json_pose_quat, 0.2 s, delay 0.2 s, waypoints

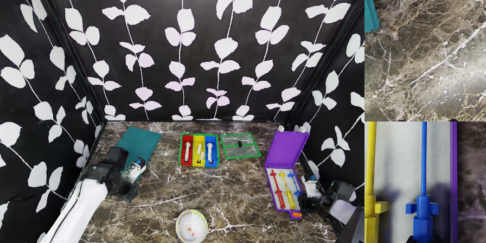R 254 -445 24, 51 -2 -86, -5 -100 0, 14. L 228 263 153, 21 -13 -97, -49 -87 1, 36. Camera -60 57 836, 70 2 -72, 2 -100 -1
{"right": {"position": [0.254, -0.445, 0.024], "rotation": [0.006, 0.964, -0.024, 0.266], "gripper": 0.014}, "left": {"position": [0.228, 0.263, 0.153], "rotation": [0.035, 0.960, -0.250, 0.118], "gripper": 0.036}}

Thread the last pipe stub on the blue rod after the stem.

{"right": {"rotation": [0.009, 0.964, -0.030, 0.263], "gripper": 0.027}, "left": {"position": [0.228, 0.263, 0.154], "rotation": [0.033, 0.962, -0.246, 0.115]}}
